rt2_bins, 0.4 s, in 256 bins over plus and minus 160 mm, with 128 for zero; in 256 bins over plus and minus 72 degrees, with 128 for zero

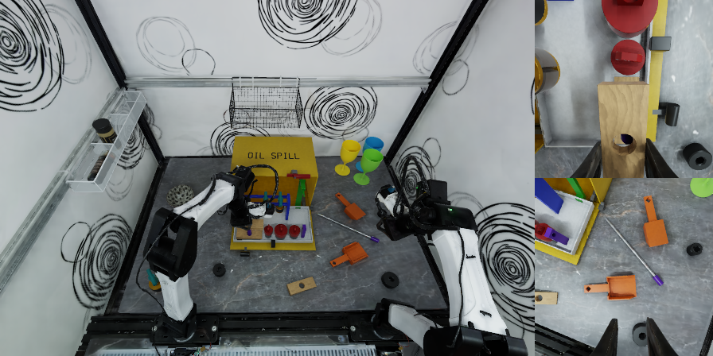R 244 -312 229, 43 17 -89, 36 -93 0, 27. L 322 123 108, 0 -20 -98, -100 1 0, 36. Camera -119 63 901, 64 -2 -77, -1 -100 1

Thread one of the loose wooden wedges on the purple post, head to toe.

0 128 128 128 128 128 128 176 129 128 130 128 128 128 188
